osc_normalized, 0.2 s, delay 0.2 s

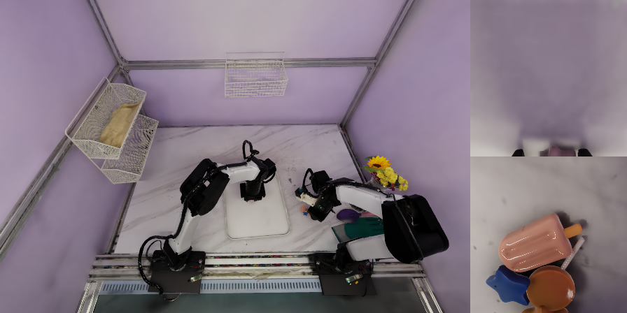R 184 -247 13, 0 0 -100, 72 -70 0, 22. L 256 25 16, -2 4 -100, 8 -100 -4, 29. Camera -154 78 861, 61 2 -79, 2 -100 -1

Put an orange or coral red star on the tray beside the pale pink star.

[0.000, 0.000, 0.000, 0.000, 0.000, 0.000, 0.74, 0.001, 0.006, 0.000, -0.003, 0.000, 0.000, 0.37]
